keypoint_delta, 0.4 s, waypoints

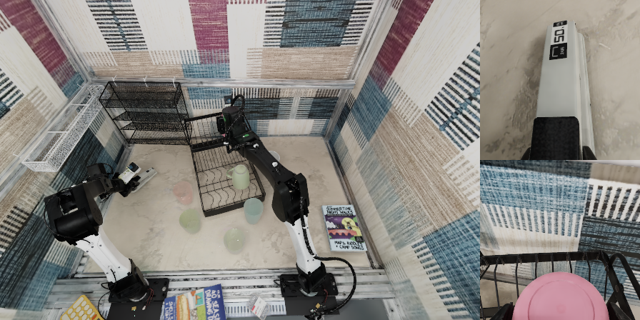R -54 588 710, -18 30 94, 98 -2 20, 67. L -516 844 544, 23 74 63, 78 25 -57, 32. Camera 882, -1 78 63, 100 1 0

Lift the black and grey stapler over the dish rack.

R502497498538496508457499492 L503501503471492520520507483
